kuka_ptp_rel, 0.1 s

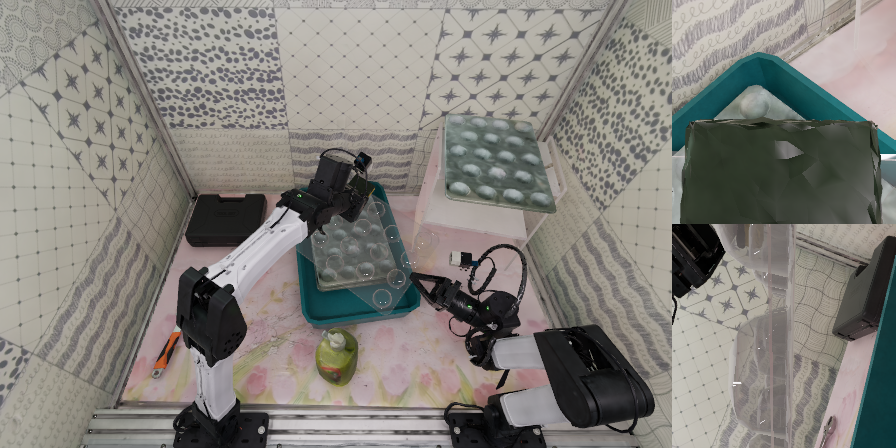R joints 9 83 11 81 -48 76, 282 -136 199, 56 83 10, 33 -11 -94, 4. L joints -35 109 107 -32 -5 10, 466 9 287, 72 -40 -57, -58 -80 -17, 51. Camera -119 55 884, 64 0 -77, 0 -100 0

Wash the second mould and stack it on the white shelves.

R: PTP_REL {A1 -0.24, A2 0.30, A3 0.06, A4 0.41, A5 -0.18, A6 0.32}
R: GRIP(0.0)
L: PTP_REL {A1 1.82, A2 0.77, A3 1.58, A4 -0.67, A5 1.61, A6 0.81}
L: GRIP(46.6)
